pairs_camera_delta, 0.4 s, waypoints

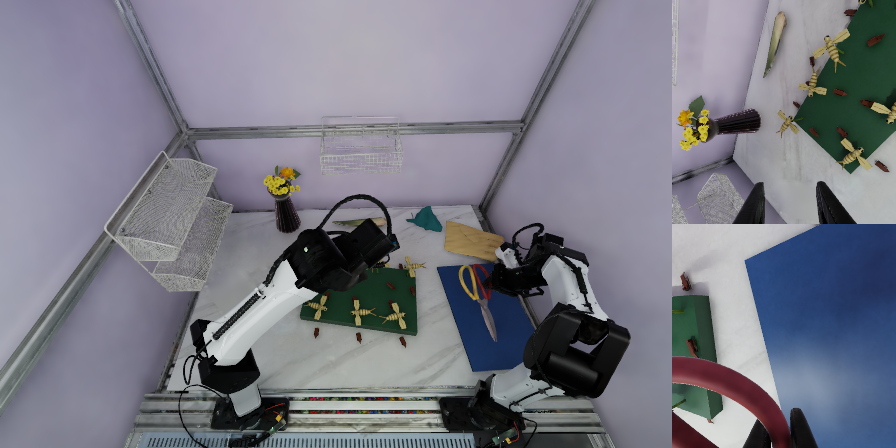R 453 184 818, -31 38 87, 92 37 16, 10. L 22 71 641, 7 -5 100, 38 93 2, 34. Camera 884, -3 -66 -75

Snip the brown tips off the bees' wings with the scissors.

R: position x=+40 y=+54 z=+33 rotation rx=-6.7 ry=+1.4 rz=-24.4 grip=-10 | L: position x=+0 y=+0 z=+0 rotation rx=+0.1 ry=+0.1 rz=-0.1 grip=-1
